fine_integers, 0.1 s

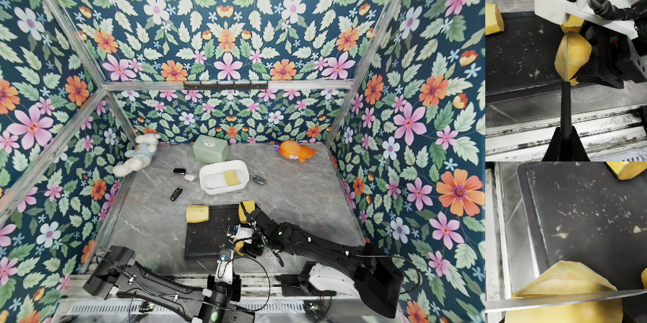R 134 -58 74, 9 59 -80, 98 -21 -4, 64. L 25 -17 133, 67 -17 -72, -16 -98 8, 9. Camera -112 -63 889, 63 0 -78, -1 -100 -1
13369,-5846,7359,-20607,-16446,-6446,6362,2515,-1727,13287,27878,-1709,11102,925

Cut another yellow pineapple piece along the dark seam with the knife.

14215,-5964,7023,-20658,-16421,-7109,6110,2503,-1858,13173,27813,-1650,11124,52
